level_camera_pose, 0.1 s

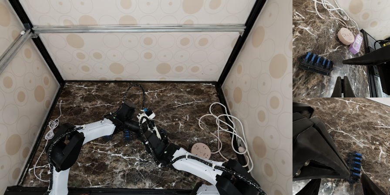R 36 812 380, -8 67 74, 96 -15 23, 69. L 29 808 399, 89 44 -15, 14 -56 -82, 4. Camera 929, -1 79 62, 100 1 0
R509703345492567574596485523069 L507702350589544485514444418004

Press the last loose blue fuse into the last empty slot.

R511704343493569572596486523070 L507701350589543484513444418000
